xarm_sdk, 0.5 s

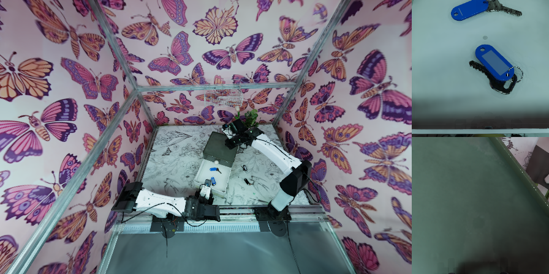R 365 -64 222, 43 29 -86, 56 -83 0, 32. L 104 74 110, 72 -29 -63, -38 -93 -1, 29. Camera -113 69 877, 63 1 -77, -1 -100 -3
right.set_servo_cartesian([365.2, -63.9, 222.5, 179.7, -31.2, 34.1])
right.set_gripper_position(290)
left.set_servo_cartesian([103.6, 74.4, 110.1, -179.3, -50.9, -22.8])
left.set_gripper_position(269)

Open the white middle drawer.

right.set_servo_cartesian([362.0, -65.3, 214.7, 179.7, -29.4, 34.2])
right.set_gripper_position(280)
left.set_servo_cartesian([102.2, 77.1, 112.1, -179.7, -50.2, -22.1])
left.set_gripper_position(223)
